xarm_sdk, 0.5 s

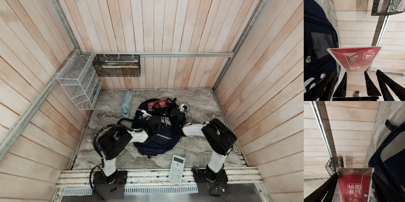R 444 -76 169, 98 14 -12, -11 -5 -99, 76. L 399 8 171, 99 -14 -9, 9 1 100, 93. Camera -117 52 888, 63 -1 -78, -2 -100 0
right.set_servo_cartesian([444.3, -75.9, 169.1, -96.7, -1.8, -81.8])
right.set_gripper_position(688)
left.set_servo_cartesian([398.7, 7.6, 170.9, 95.2, 1.2, 81.9])
left.set_gripper_position(846)

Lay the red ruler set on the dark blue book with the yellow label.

right.set_gripper_position(591)
left.set_servo_cartesian([413.4, 35.2, 166.0, 95.6, 1.3, 85.6])
left.set_gripper_position(850)
